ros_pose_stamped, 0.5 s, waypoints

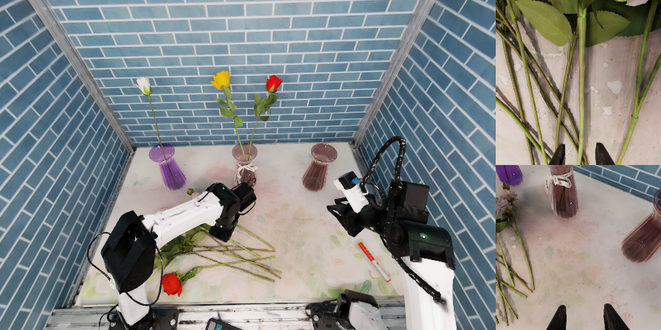R 237 -265 287, 66 44 -61, 56 -83 1, 29. L 251 66 88, 5 12 -99, 91 -41 0, 23. Camera -60 -25 846, 63 0 -78, -2 -100 -2
right_pose: {position: {x: 0.2371, y: -0.2652, z: 0.2869}, orientation: {x: -0.857, y: -0.268, z: -0.422, w: 0.124}}
right_gripper: {position: 0.0286}
left_pose: {position: {x: 0.2512, y: 0.0661, z: 0.0880}, orientation: {x: -0.839, y: -0.540, z: -0.055, w: 0.038}}
left_gripper: {position: 0.0235}

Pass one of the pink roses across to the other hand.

right_pose: {position: {x: 0.2371, y: -0.2653, z: 0.2870}, orientation: {x: -0.857, y: -0.268, z: -0.422, w: 0.124}}
right_gripper: {position: 0.0275}
left_pose: {position: {x: 0.2572, y: 0.0718, z: 0.0138}, orientation: {x: -0.839, y: -0.540, z: -0.059, w: 0.036}}
left_gripper: {position: 0.0229}
